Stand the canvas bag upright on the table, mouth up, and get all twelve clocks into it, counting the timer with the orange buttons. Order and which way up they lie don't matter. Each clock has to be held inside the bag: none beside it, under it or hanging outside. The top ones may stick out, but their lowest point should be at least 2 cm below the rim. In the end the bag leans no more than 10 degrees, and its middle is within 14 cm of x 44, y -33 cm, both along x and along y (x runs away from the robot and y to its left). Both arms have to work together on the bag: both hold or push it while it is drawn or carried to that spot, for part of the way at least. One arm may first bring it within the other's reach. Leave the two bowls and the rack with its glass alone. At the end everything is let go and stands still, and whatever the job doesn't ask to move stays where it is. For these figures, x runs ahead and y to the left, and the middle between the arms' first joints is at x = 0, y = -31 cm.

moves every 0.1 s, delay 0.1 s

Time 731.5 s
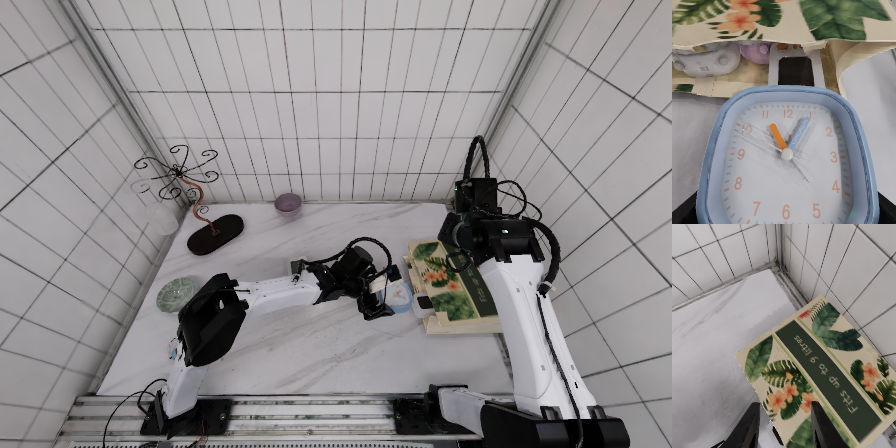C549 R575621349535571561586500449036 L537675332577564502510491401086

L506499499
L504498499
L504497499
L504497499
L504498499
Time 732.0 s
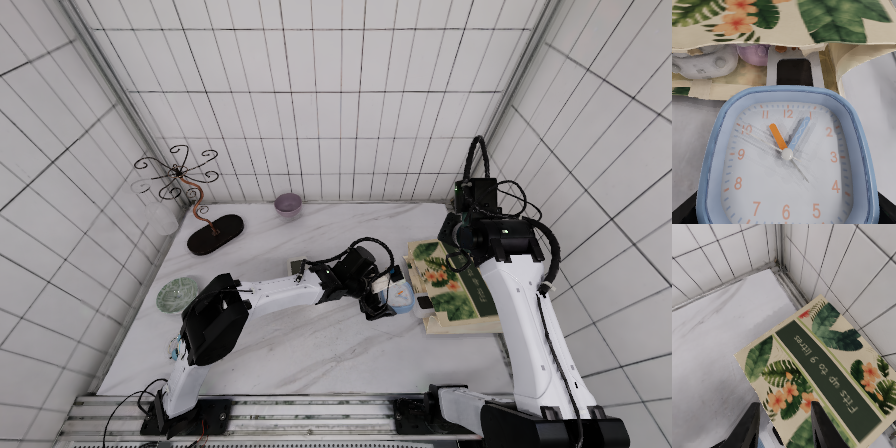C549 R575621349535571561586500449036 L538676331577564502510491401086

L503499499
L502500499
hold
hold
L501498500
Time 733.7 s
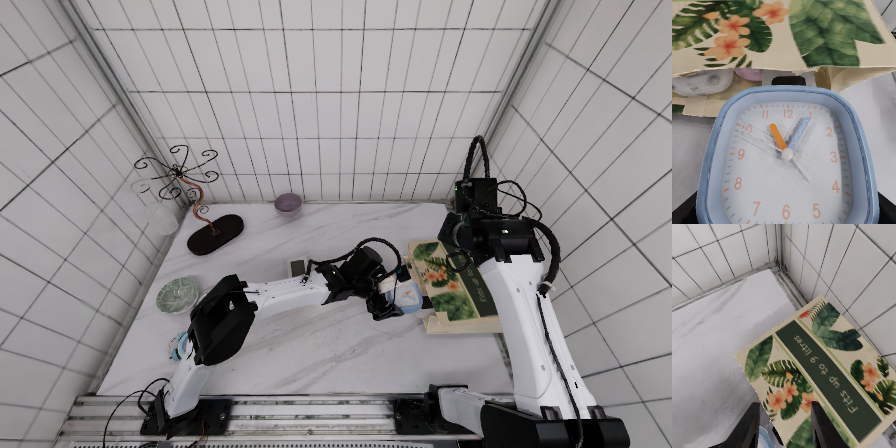C549 R575621349535571561586500449036 L543675331579562501508491401086

L505505501
L506506501500499503500
L504507500499498503500
L500508501499498504500
L497509502499498504500
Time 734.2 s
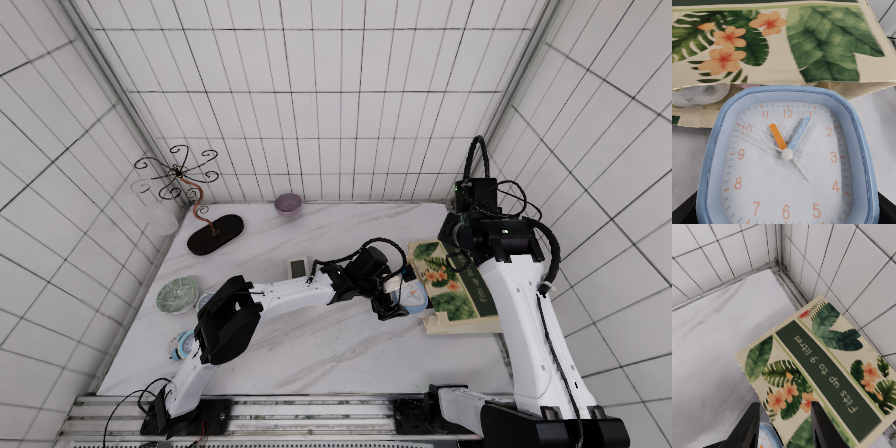C549 R575621349535571561586500449036 L546674330579561500507491401086

L496508503500498504500
L495508503500498504500
L495508503500498504500
L495507503500498503500
L496506503500498503500
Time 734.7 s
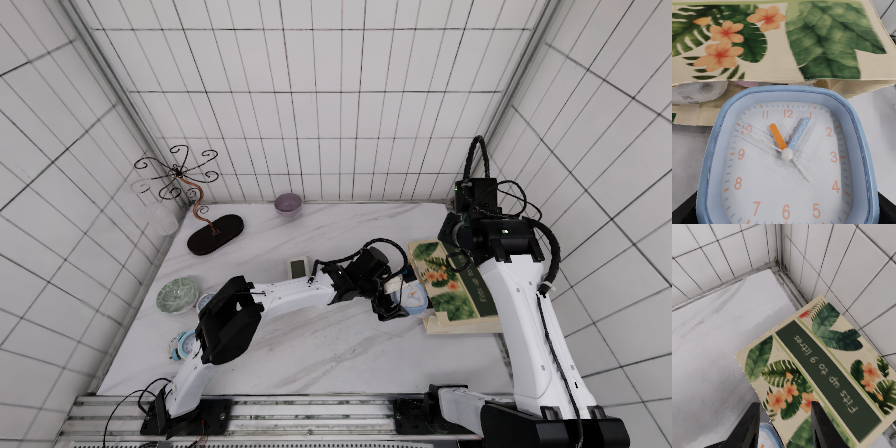C549 R575621349535571561586500449036 L546675330578562500508490401086

L497505503
L498504502
L499502501
hold
hold
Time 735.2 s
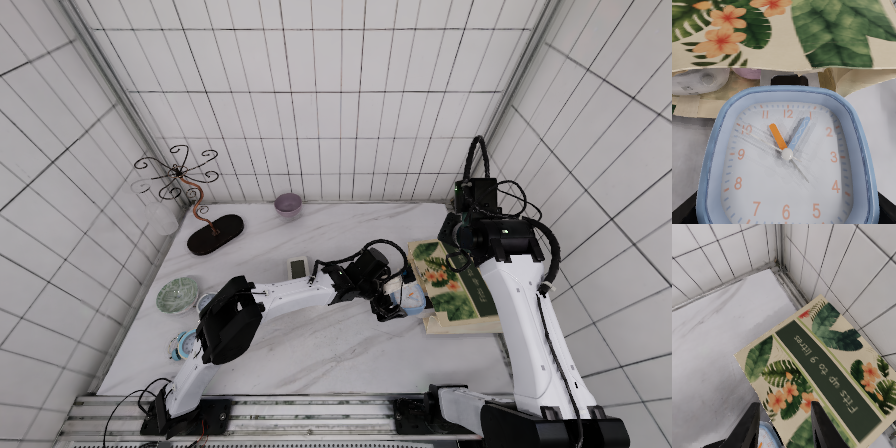C549 R575621349535571561586500449036 L545677331577564501509491401086

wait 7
L506499502
L512500502
L518502502
L520507500
L520509497
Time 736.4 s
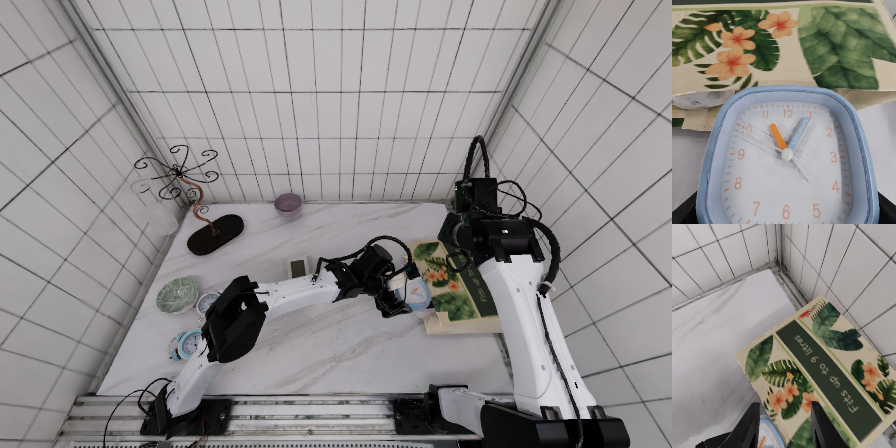C549 R575621349535571561586500449036 L550675333578563502510491401086

L520509496
L518508495
L515504492
L512498494
L510495498
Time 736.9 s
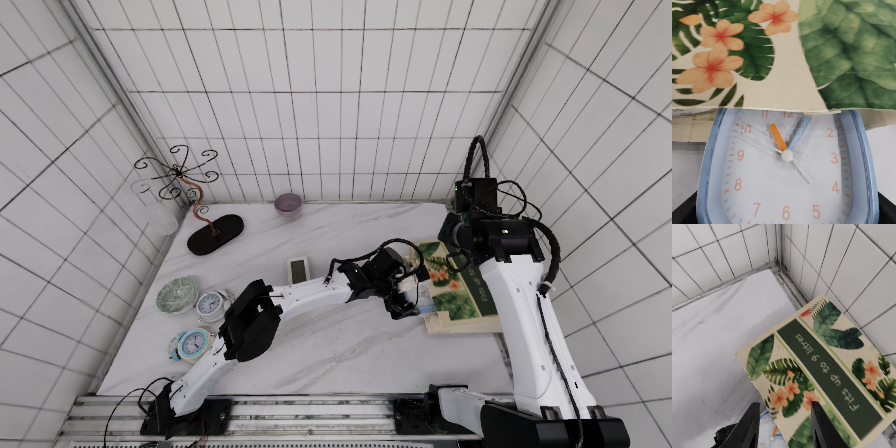C549 R575621349535571561586500449036 L555678332576565501510490401086

L510497500
L512498500
L512497499
L510497498
L506498497
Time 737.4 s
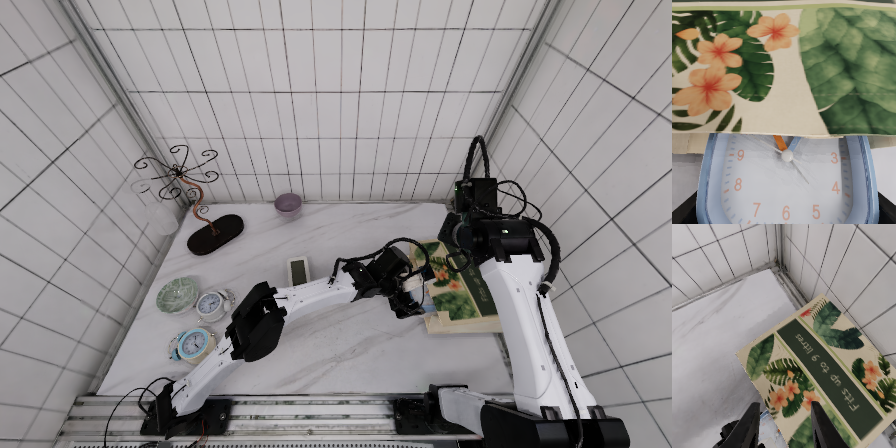C549 R575621349535571561586500449036 L558678333576565501510490401086

L504497497
L503498497
L503498497
L503498498
L503498498
L503498499
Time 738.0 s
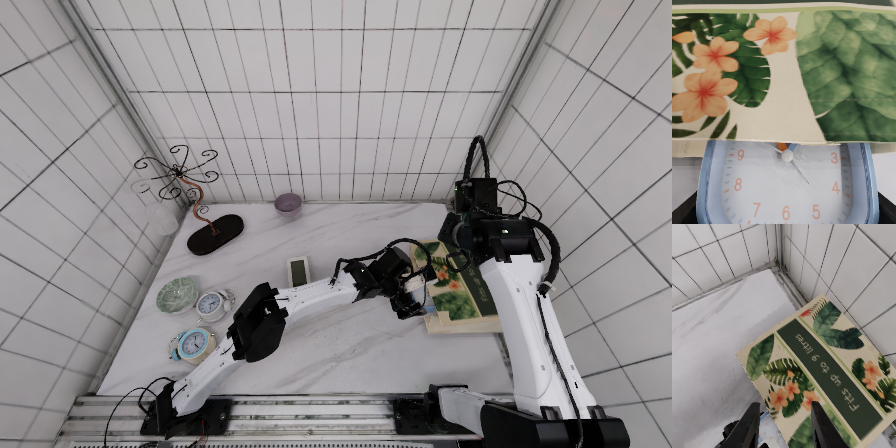C549 R575621349535571561586500449036 L559678332576565501510490401086

L502498500
L502498501
L501498501
L501498501
L501498501
L501498501
L501498500
hold
L501498500
hold
L501498500
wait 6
L501499500500500499514
L500499500500500499507
L499500500500500500505
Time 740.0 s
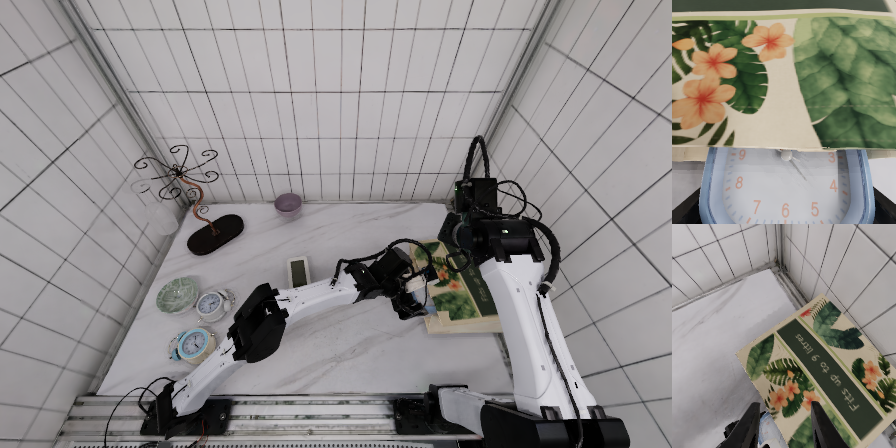C549 R575621349535571561586500449036 L560677333578563502509491401089

L495506498498500503500
L494508497497500504500
L494508497497500504500
L494508497498500504500
L495507497498500503500
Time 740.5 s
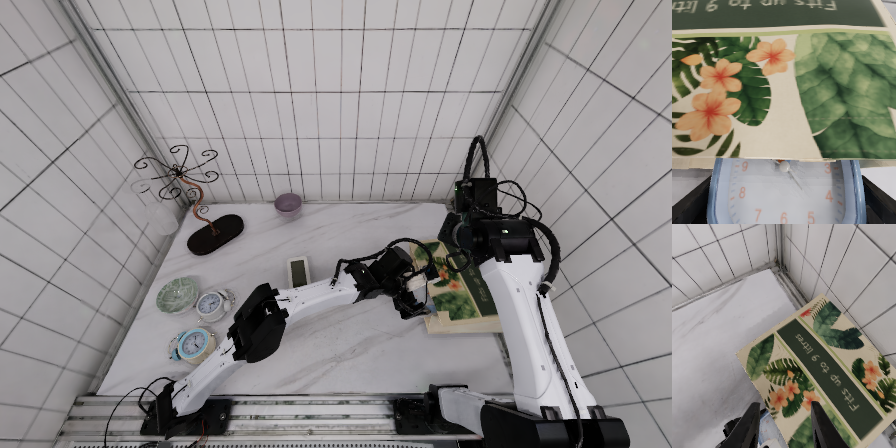C549 R575621349535571561586500449036 L561676333579562502509492401092

L496505498
L497504499
L498503499
L498502499
L499502499
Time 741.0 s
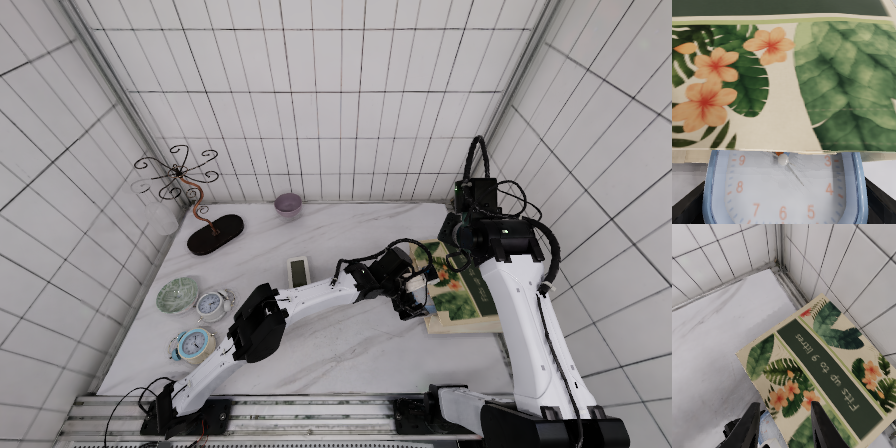C549 R575621349535571561586500449036 L560677332577563502510491401092

hold
L489497500
L479497499
L480493500
L486480504503500495500
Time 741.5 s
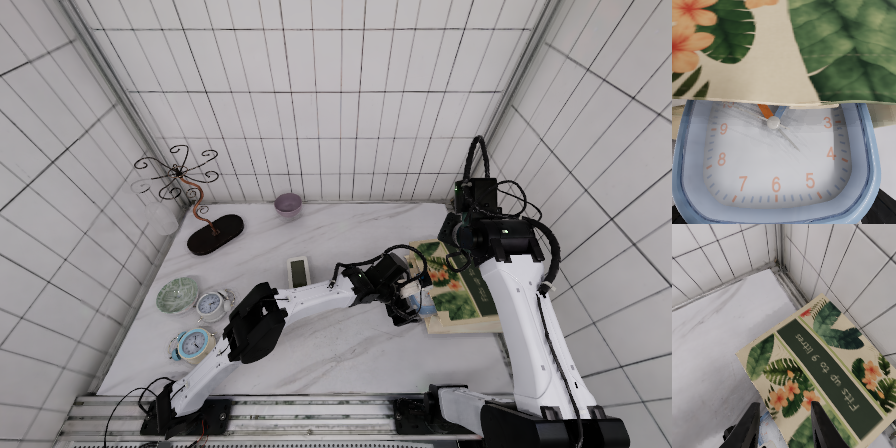C549 R575621349535571561586500449036 L553684329573569498510487401092

L490474509505500492500
L488477508504500493500
L490481508504500494500
L495483507504501495500
L496484506506502492495
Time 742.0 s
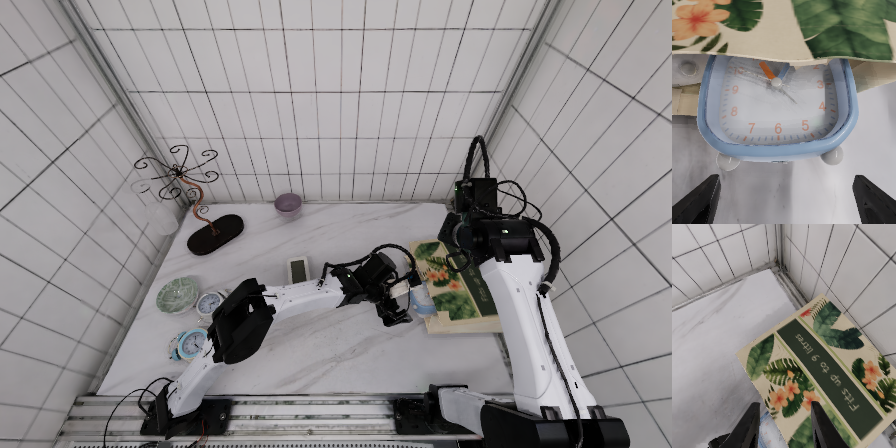C549 R575621349535571561586500449036 L549681329575567500511487401092

L495484505507504489495
L493483506509505487493
L498479509509504486495
L502475509511505484492
L504474507512506482492
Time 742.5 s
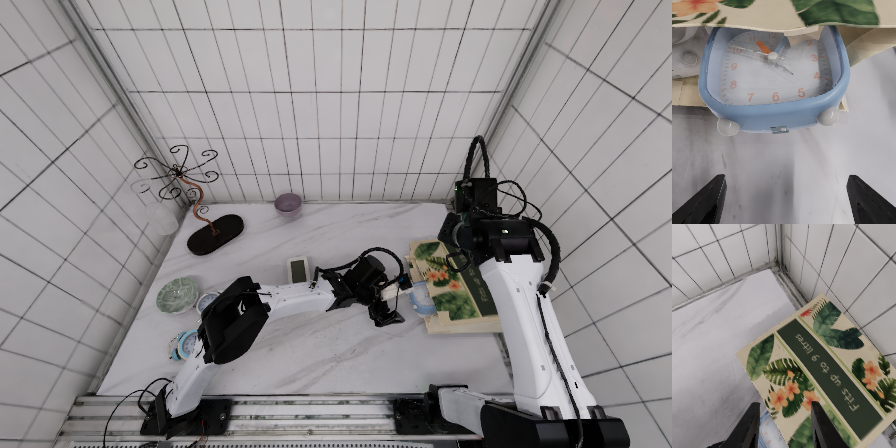C549 R575621349535571561586500449036 L545682329579562499507490401082

L504476506510505485492
L505477507508503488492
L506477508507502491492
L504479507506501493492
L502482506505501495492
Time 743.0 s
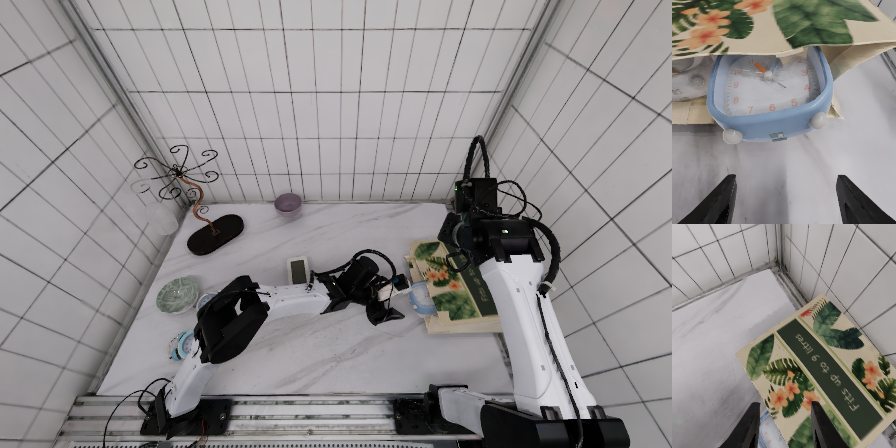C549 R575621349535571561586500449036 L545680329585553499502495400067

L501484506504501495492
L501486505503500496492
L501491504502500497492
L500497501501500499492
L500502500500500500493
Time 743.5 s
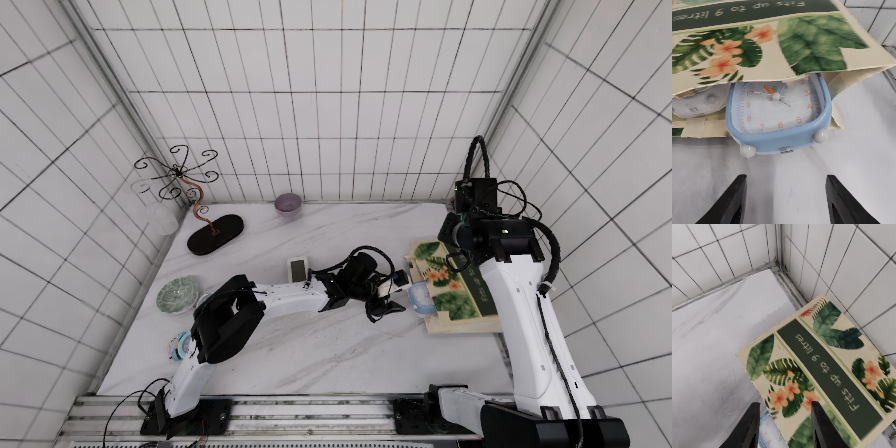C549 R575621349535571561586500449036 L546676331587549501502498400052

L499503499
L499503500
L500502500
hold
hold
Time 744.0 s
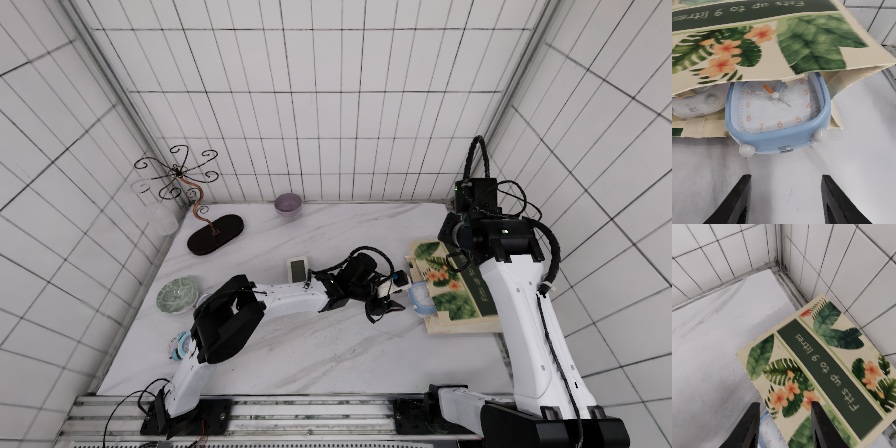C549 R575621349535571561586500449036 L546676331587549501501499400047

L500501500500500501495
L500501500500500501495
L500501500500500501492
L500501500500500501492
L500501500500500500492
L500500500500500500492
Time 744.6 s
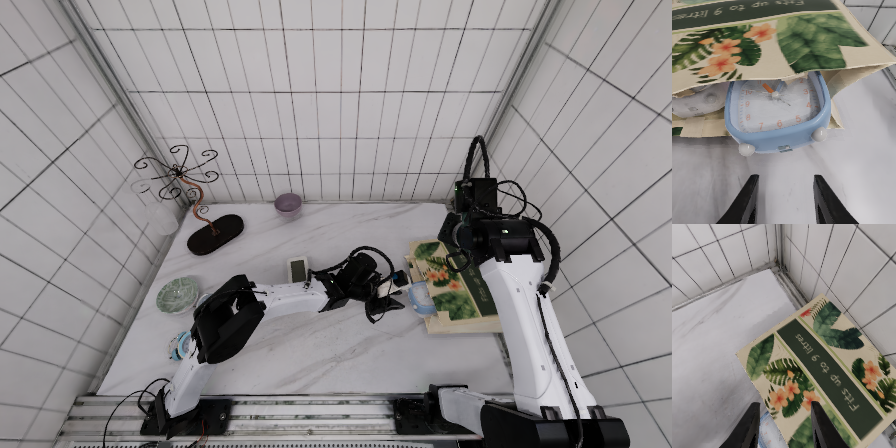C549 R575621349535571561586500449036 L546676331587549501501498400035

L500500500500500500492
L501500500500500500492
L501500500500500500492
L500500500500500500493
hold
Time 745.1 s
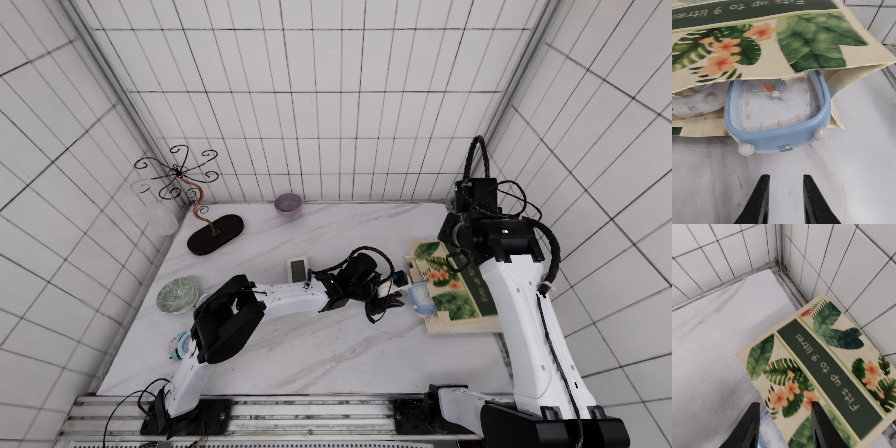C549 R575621349535571561586500449036 L546676331587549500501498400019

hold
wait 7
L512500502500503497500
L523501504501505495500
L529503503500506494500
L527515498499506497500
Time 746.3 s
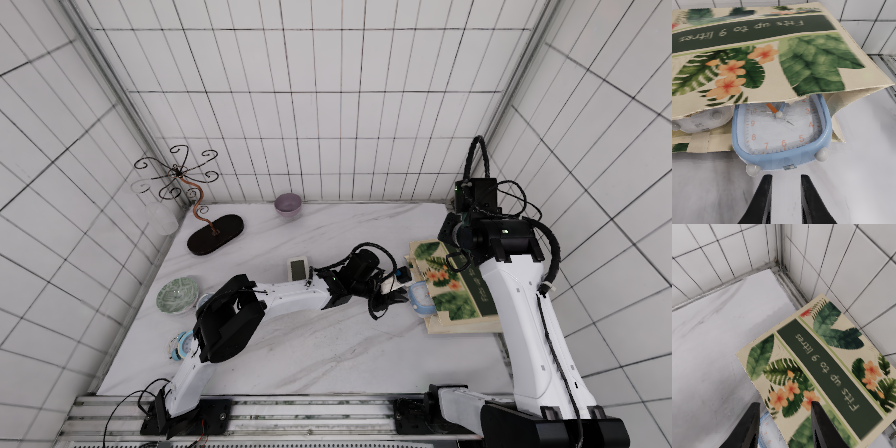C549 R575621349535571561586500449036 L551670333590543500499501400018

L522524494497505499500
L522523492497505500500
L507522491497504500500
L494523490497503501500
L483524492497502502500
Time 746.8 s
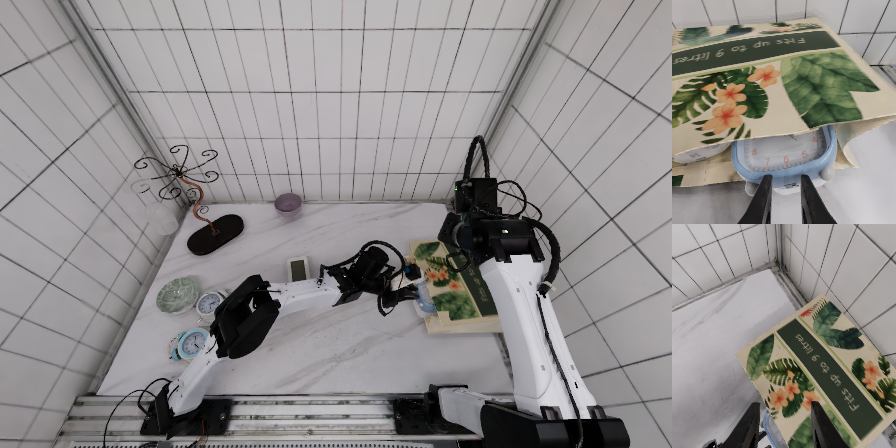C549 R575621349535571561586500449035 L556673333591541496495501400018

L483518494498502501500
L490506497
L495496501502501496500
L497495501502501496500
L497498499502501497500
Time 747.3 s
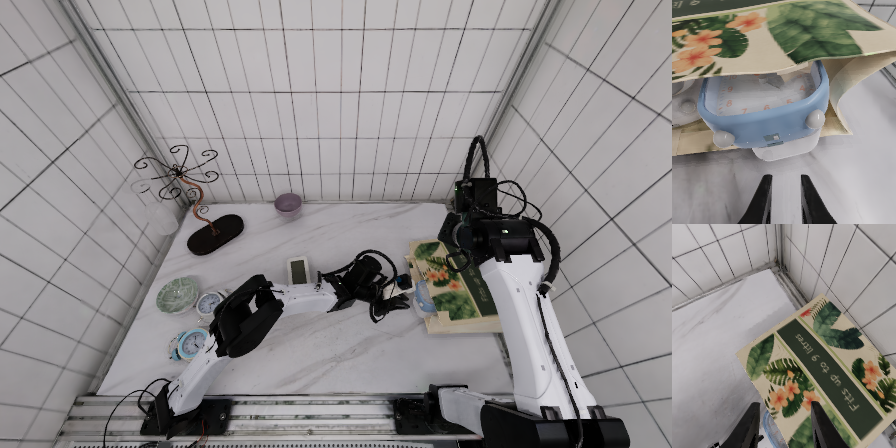C549 R575621349535571561586500449035 L551682331590544493494497400018

L497501499501501497500
L497504499
L497504500
L497504500
L497504500
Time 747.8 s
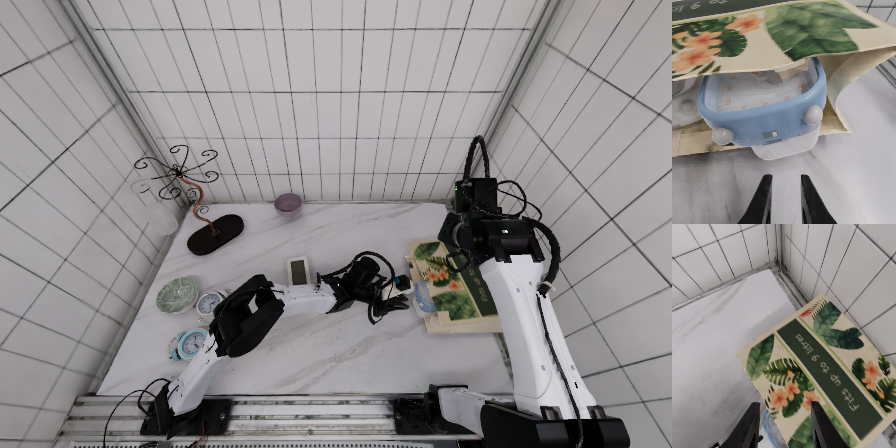C549 R575621349535571561586500449035 L551683331590542493493498400018

L497504499
L497505499
L497505499
L497505499
L498504499
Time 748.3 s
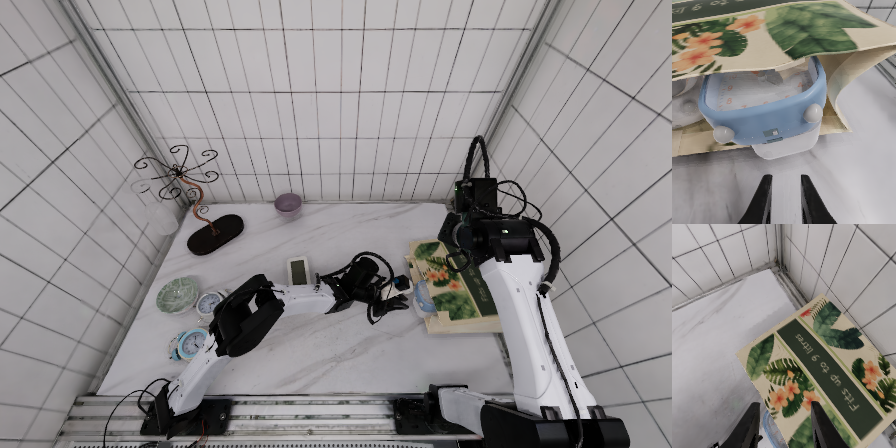C549 R575621349535571561586500449035 L551683331591542493493499400018

L499502499
hold
hold
hold
L509504500500500498500
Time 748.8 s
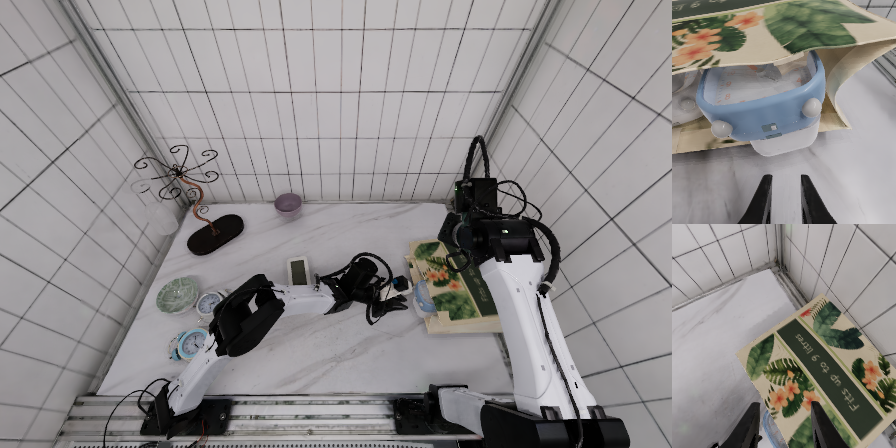C549 R575621349535571561586500449035 L550684331591541493493499400018

L517508499501501495500
L523509498501502494500
L526512499500502495500
L526513494498502497500
L527510491498503497500
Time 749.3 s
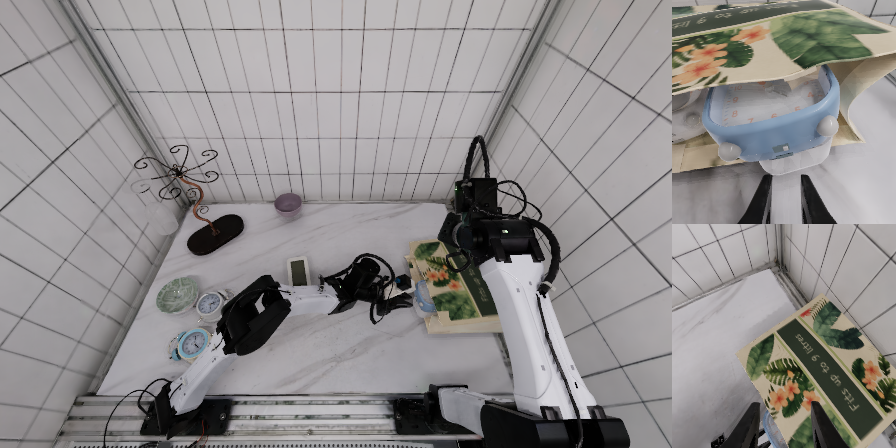C549 R575621349535571561586500449035 L555684333593536494492502400018

L526508490498503498500
L526509491498503498500
L523511490497503499500
L521513490497502500500
L517515490497502502500
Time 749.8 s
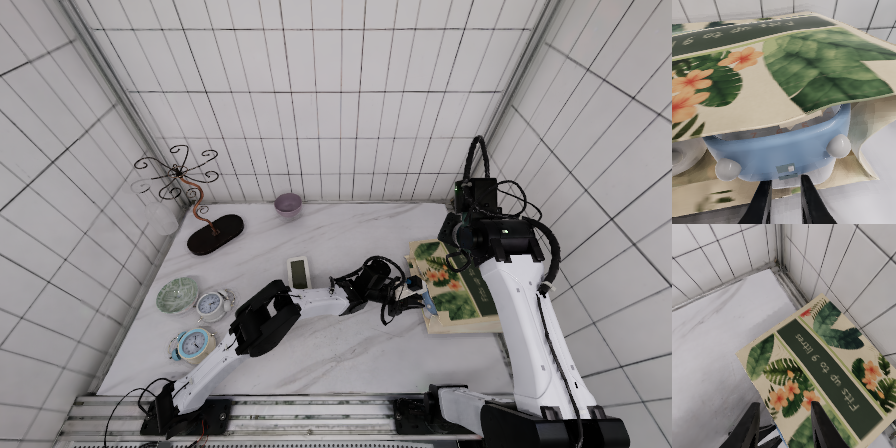C549 R575621349535571561586500449035 L564683331595531491490503401018

L513514491497502502500
L512513492497501502500
L513513491498501502500
L515513490
L516513490498502501500
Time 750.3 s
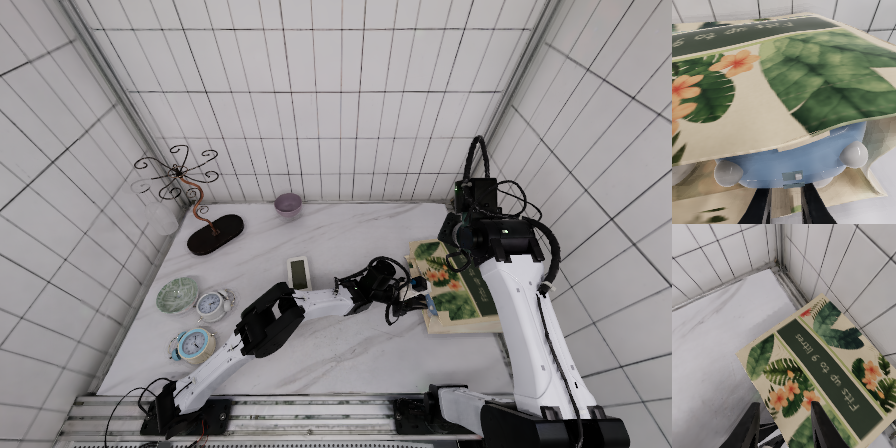C549 R575621349535571561586500449035 L567683331595531490489502401018

L514513490
L511511491
L508509492
L508508492
L508508492
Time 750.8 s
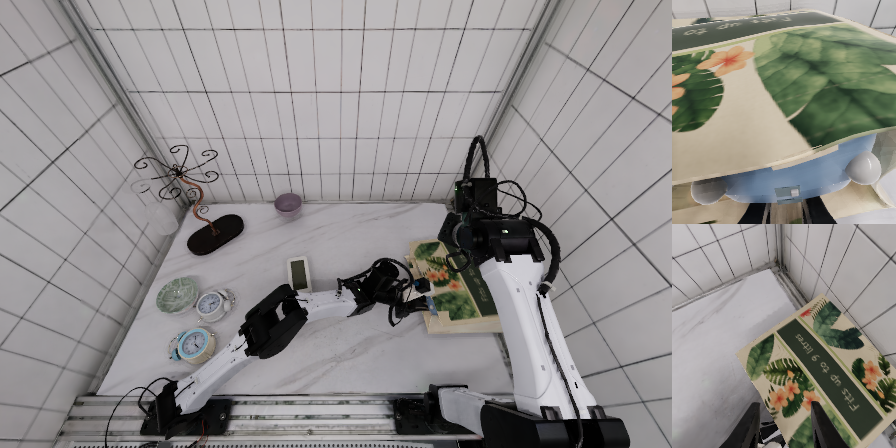C549 R575621349535571561586500449035 L569685331594531489488501401018

L508508492
L506507492
L504505494
L501503498
L500501502
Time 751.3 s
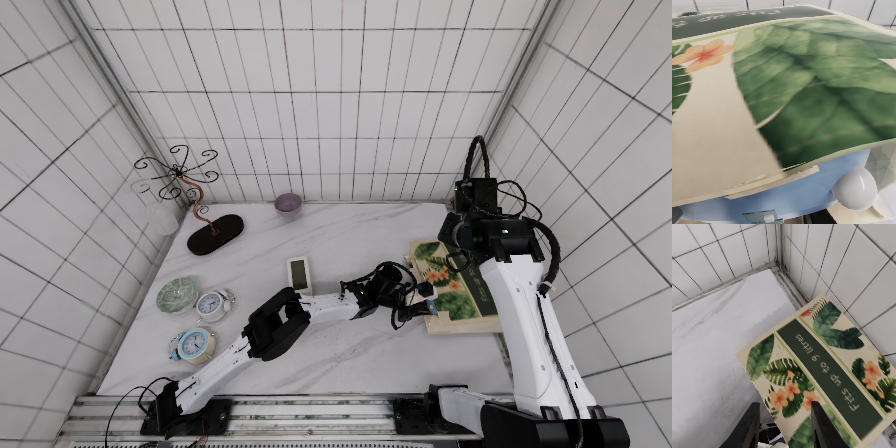C549 R575621349535571561586500449035 L571686328594531487486500401018

L499501503
L499501503
L499501503
L499501503
L499501503
L499501503
L500500502
L500500502
L499500502
L490500503
L481500503500498500500
L473500501
L467496502
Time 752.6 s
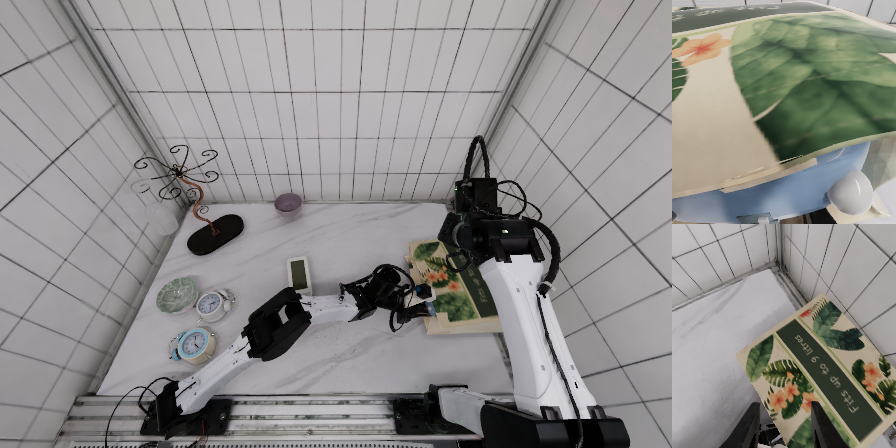C549 R575621349535571561586500449035 L569688327594530488487501401018

L467487504499496501500
L467485503499495502500
L471477502499492501500
L478458504501490498500
L488453505503491496500
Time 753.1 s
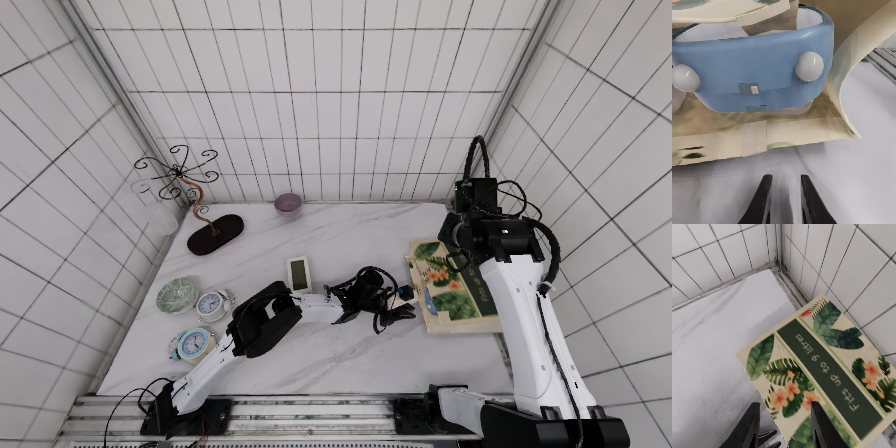C549 R575621349535571561586500449035 L556690327593536493494496400018

L495456506504494495500
L497470504503497496500
L496484501
L496488499
L496488499
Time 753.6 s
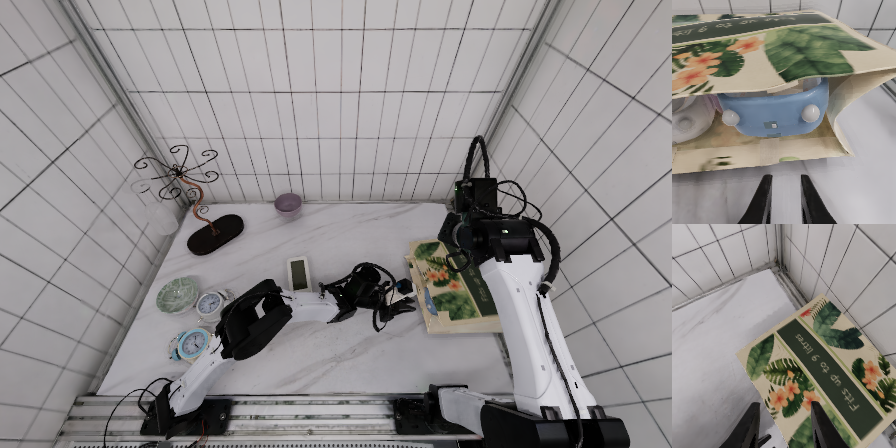C549 R575621349535571561586500449035 L555682329595532498498500400018

L496487499
L498485500
L499489500
L500497500
L499504500
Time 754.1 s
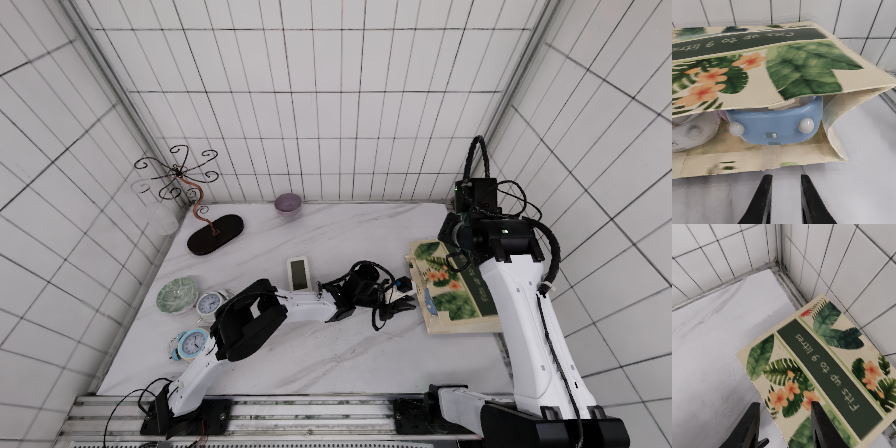C549 R575621349535571561586500449035 L555678329595531499499501400018

L499506500
L499506500
L500505500
L500505500
L499505500
L500505500
L500505500
L500505500
L510505504499503498500
L520505508498505495500
L527505509498507494500
L527508506497507494500
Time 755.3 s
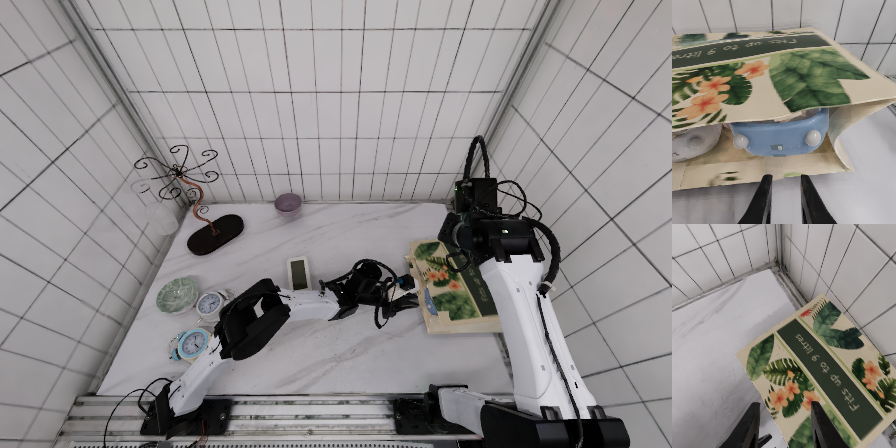C549 R575621349535571561586500449035 L558677331596528498497501400018

L523507499498506495500
L522505495498505496500
L522504493499505496500
L523503494499504496500
R498506505500495493500 L524504493499503496500
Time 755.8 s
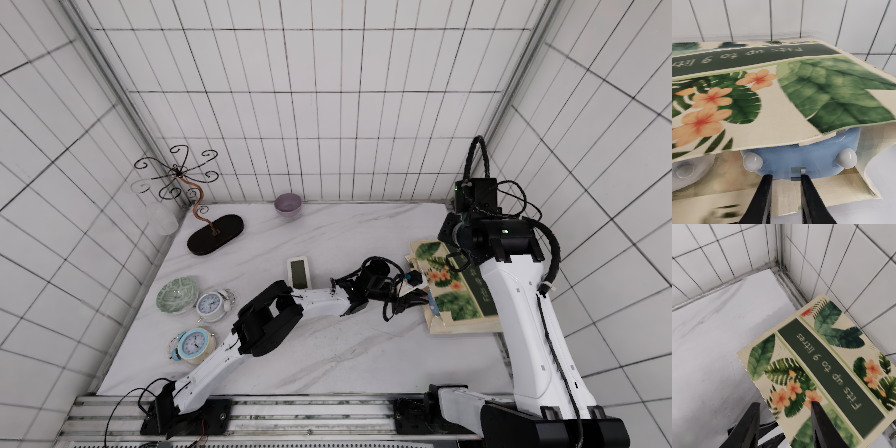C549 R575621349535571561586500449035 L566679333597522492492499400018

R496512511500491486500 L525505491499502496500
R496516514500489481500 L508503488500499498500
R495512516502488479500 L491501483501497500500
R497504515504490481500 L480501480501497502500
R497501514505490481500 L471484487503496501500
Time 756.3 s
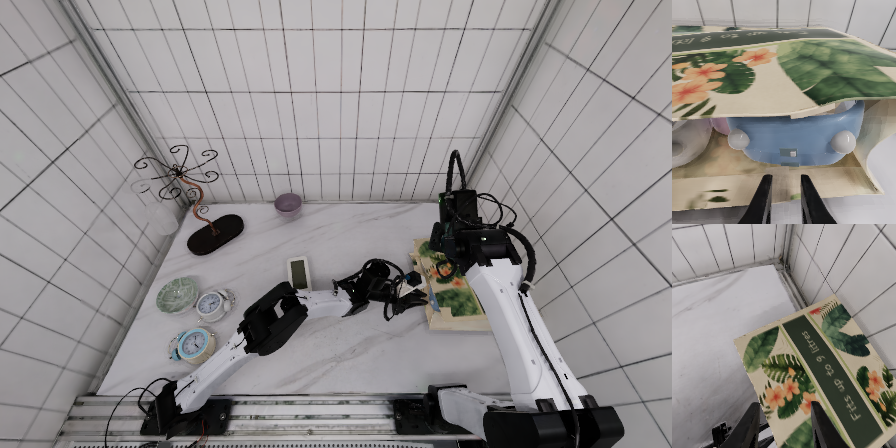C549 R573629352539568562590485460035 L565686333596525493494494400018

R497501514505491481500 L468460500506493496500
R496503513504491482500 L467451504508492494500
R495504513504492482500 L467449504508489493508
R495503512504493482500 L467453502507487494508
R494504511504493482500 L467458497506486495505
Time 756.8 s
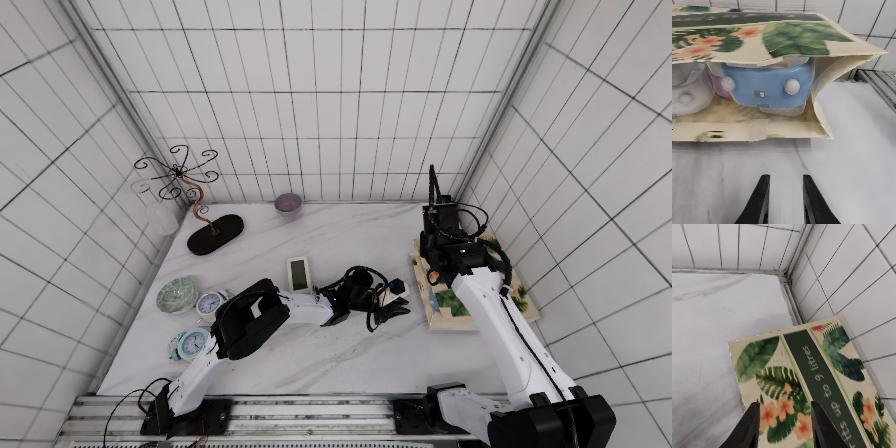C549 R570636356544559567589464472035 L548681328595531502504494400025

R497499509504495486500 L477463499505488495500
R497499508504495486500 L477461499505487495507
R496501508504495485500 L474461497504486495507
R492507507503494483500 L468462492503485496500
R494504506503496486500 L477463494504488495500
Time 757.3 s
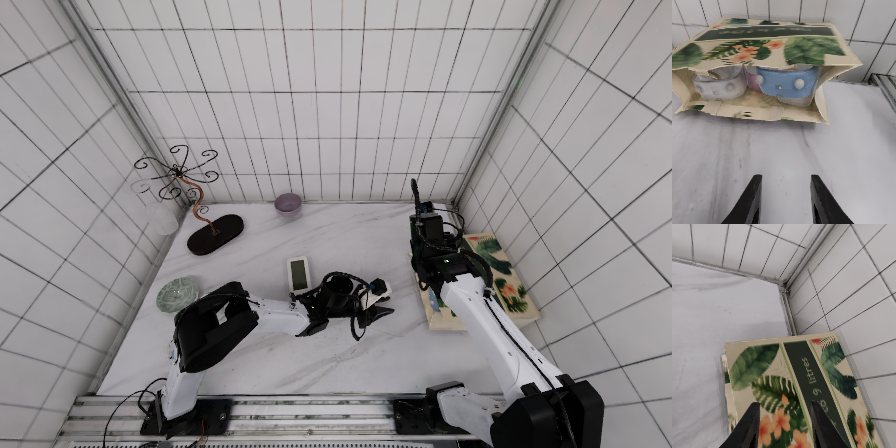C549 R568640358548552571584451479035 L536674326593532517519496402032

R495502506503496486500 L477462495504488495507
R495503507503497486500 L473466495503487496507
R493509506502496484500 L466468492502485497500
R493508506501497486500 L475471494502488497500
R494509505501497486500 L474471495502487498507
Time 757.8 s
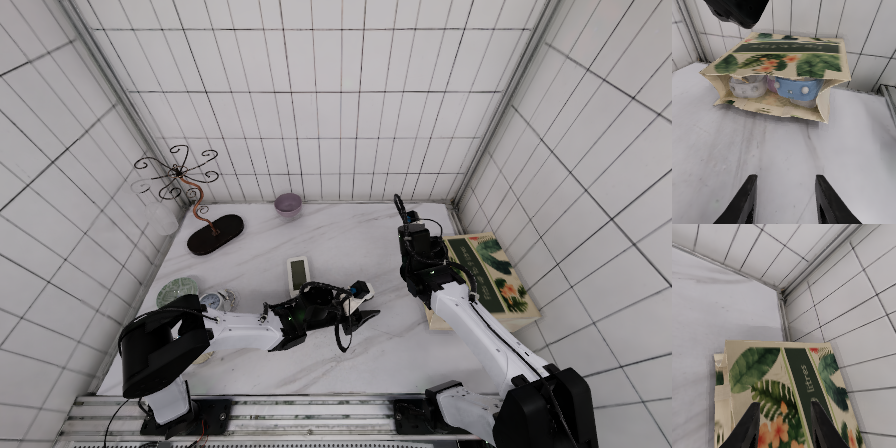C549 R565644360551543574576437485035 L524663323590529531533498406039

R494509505501497485500 L470476494501486499507
R492512504501497483500 L463478491500484501500
R493510504501498486500 L471479493500487500500
R494508504501498486500 L470478495500486500500
R495507503501499485500 L467482495500486501500
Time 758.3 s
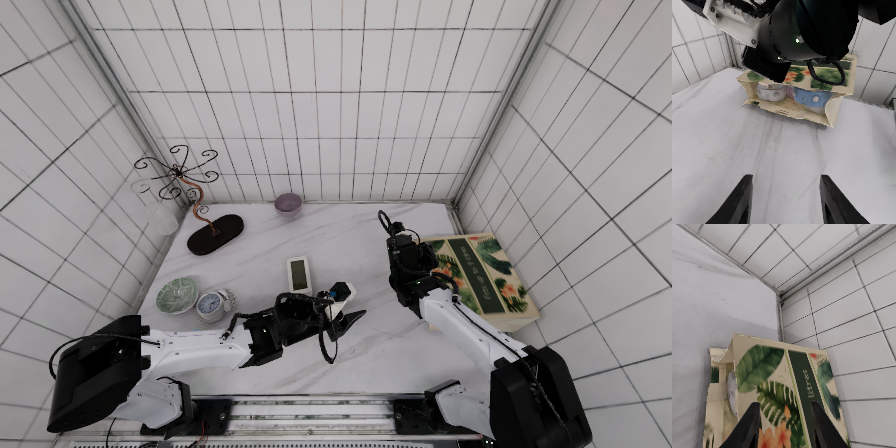C549 R562650360554536576564424490035 L512653319585527545547499412045

R493511501500499483500 L461484492499484502500
R494510501500499486500 L468485494499487501500
R495508500500499486500 L468485494499486502500
R496507500501500486500 L465488494499485503500
R494510499500500484500 L461488492499485504500
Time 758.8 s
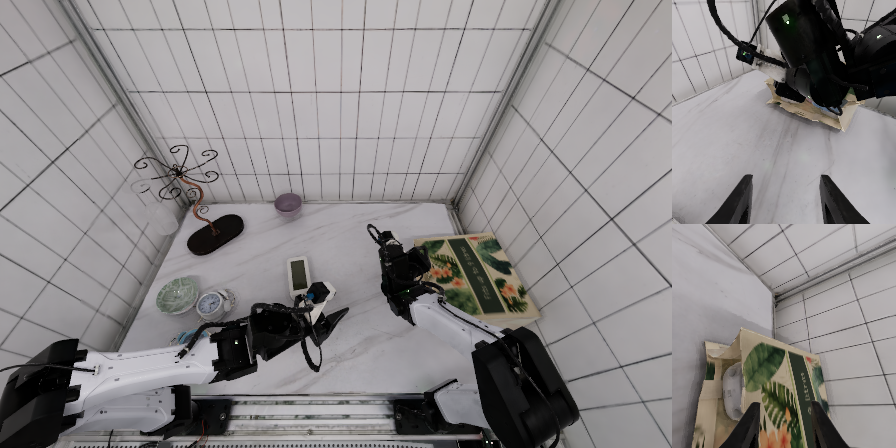C549 R560655361557528577550414494035 L500645316577527558560499420045

R495509498500500486500 L466489494499486503500
R496511497499501483500 L477496499499490503500
R496511496499501481500 L488505501499493504500
R497510496499501484500 L494508502499496503500
R499508495499502484500 L497504500
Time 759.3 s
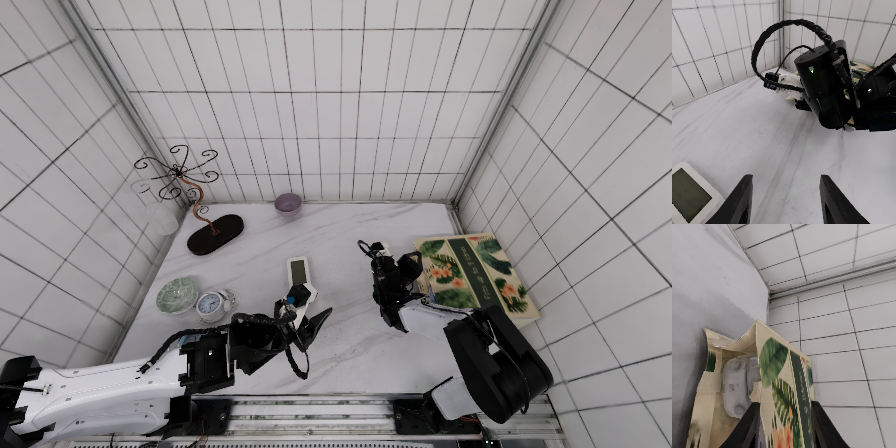C549 R558662360561520577531405500035 L491640314569528567570500428045

R500502496500503485500 L499502499
R500504495499502485500
R500504495499502488500
R502501495499502489500
R502501496499503490500
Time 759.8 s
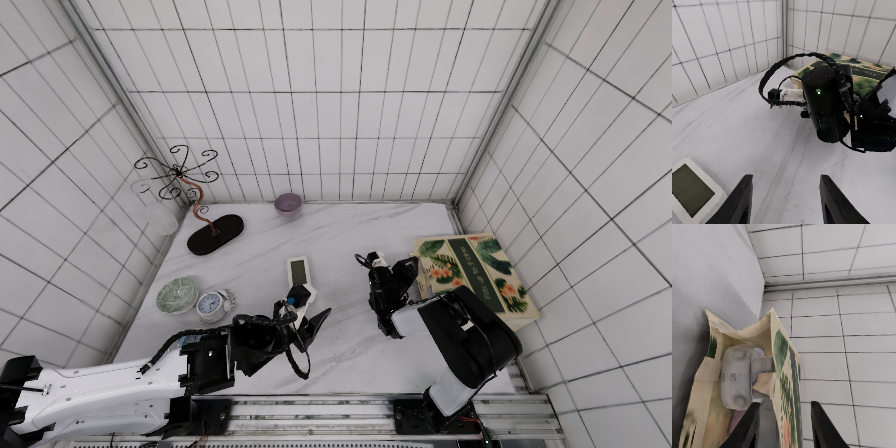C549 R558666359565511575512401504035 L491641314568529568571500429045

R503504495497503489500
R503506495496503488500
R502505495497502490500
R501502496499501494500
R500498496500501497500
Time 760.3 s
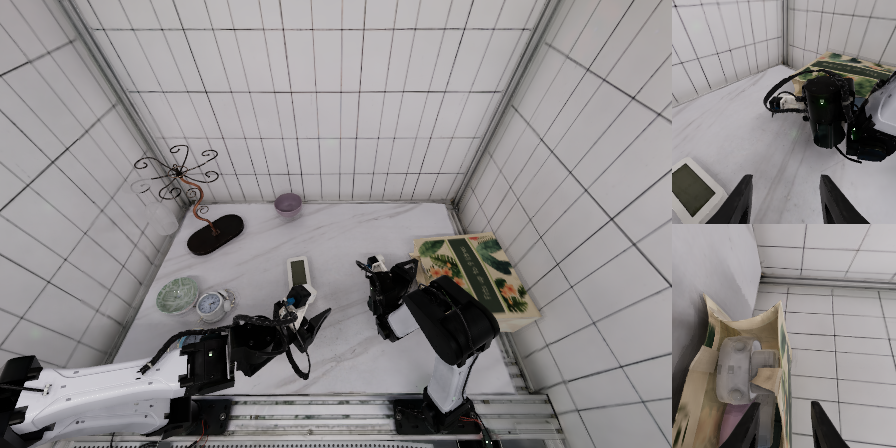C549 R559669358568506573501400508035 L490641314568529568571500429045

R500498497
R499500497
R499500497
R499501498
R500502498
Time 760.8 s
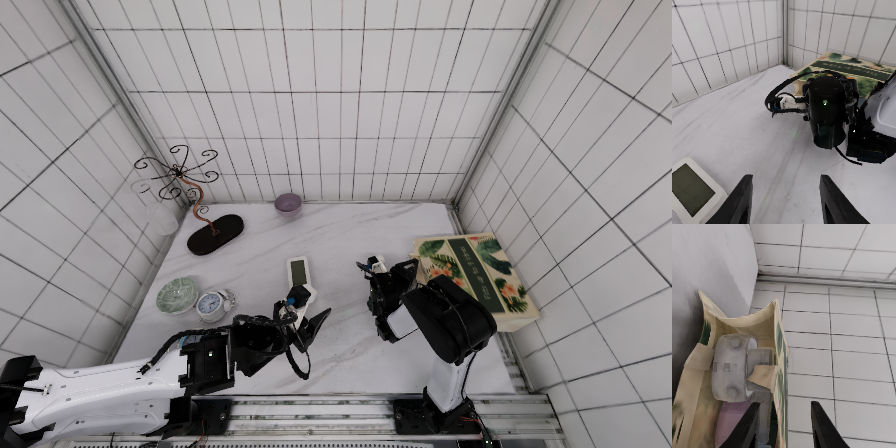C549 R559668357569505573499400508035 L490641314568529568571500429045

hold
hold
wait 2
R513502501500504500500
R526502502500508500500
R534501499500510500500
